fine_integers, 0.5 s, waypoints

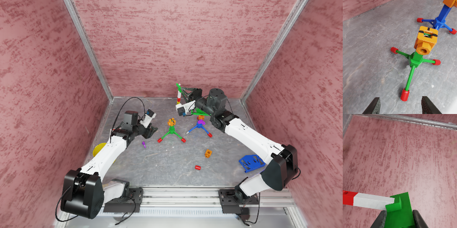R 407 2 396, 71 70 -4, -8 13 99, 33. L 329 167 190, 58 -55 -60, -66 -75 5, 50. Camera -120 75 863, 63 -2 -78, 0 -100 3
40676,215,39636,6026,18007,16338,3254,32880,16689,18959,23722,-8657,11663,4952

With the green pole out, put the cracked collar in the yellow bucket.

40671,220,39632,6023,18010,16340,2004,35738,9895,18831,21071,-11170,12147,5812
